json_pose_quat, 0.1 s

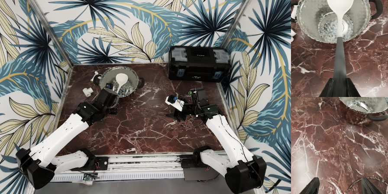R 235 -143 193, 33 69 -64, 93 -34 11, 63. L 266 164 211, 62 -9 -78, -15 -99 -1, 19. Camera -125 -4 930, 51 -1 -86, -2 -100 0
{"right": {"position": [0.235, -0.143, 0.193], "rotation": [0.199, -0.729, -0.537, -0.375], "gripper": 0.063}, "left": {"position": [0.266, 0.164, 0.211], "rotation": [0.019, 0.940, -0.073, 0.334], "gripper": 0.019}}

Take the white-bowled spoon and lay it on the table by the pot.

{"right": {"position": [0.198, -0.085, 0.195], "rotation": [0.251, -0.646, -0.663, -0.284], "gripper": 0.057}, "left": {"position": [0.209, 0.160, 0.220], "rotation": [0.078, 0.903, -0.211, 0.366], "gripper": 0.000}}
